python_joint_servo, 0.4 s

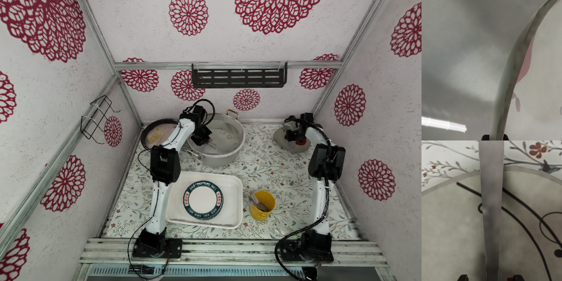R joints -11 147 125 -39 -11 -17, 606 -390 29, 54 9 -84, 16 -99 0, 30. L joints -16 137 130 -66 14 -56, 497 115 109, 21 -31 -93, 55 -74 38, 5. Camera -122 61 857, 64 3 -76, 2 -100 -2
right.servo_j([-0.200, 2.570, 2.183, -0.681, -0.184, -0.293])
right.gripper.move(0.030)
left.servo_j([-0.276, 2.396, 2.275, -1.156, 0.238, -0.975])
left.gripper.move(0.005)

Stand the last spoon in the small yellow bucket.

right.servo_j([-0.200, 2.572, 2.179, -0.679, -0.186, -0.292])
right.gripper.move(0.000)
left.servo_j([-0.256, 2.332, 2.330, -1.226, 0.285, -0.968])
left.gripper.move(0.000)
